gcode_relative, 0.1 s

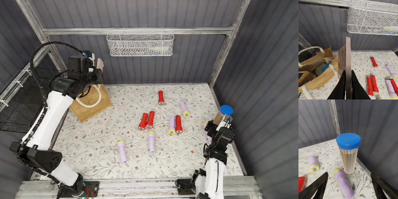R 263 -460 165, 81 -49 -32, -51 -86 0, 90. L 453 187 387, 86 -10 -49, -6 -99 9, 10. Camera -124 -66 872, 64 0 -77, -2 -100 -1

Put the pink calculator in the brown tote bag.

T1 G91 G1 X0.0 Y0.0 Z0.0 A0.0 B0.0 C0.0 S91.0
T2 G91 G1 X4.4 Y28.4 Z4.8 A-1.4 B-0.1 C-0.9 S0.0
